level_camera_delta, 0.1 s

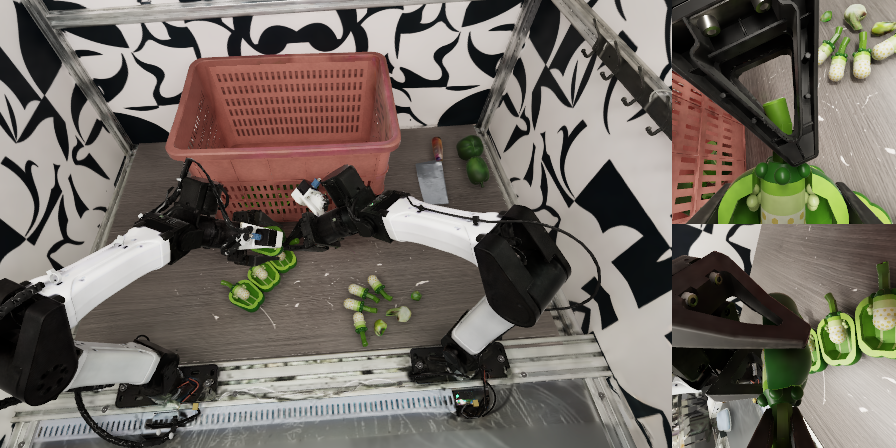R -106 665 405, -84 54 -6, 49 79 37, 11. L -145 680 423, 76 61 23, -11 47 -87, 66. Camera 841, -1 82 57, 100 2 0

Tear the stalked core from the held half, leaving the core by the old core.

R500497499494499505489 L500500500500500500497
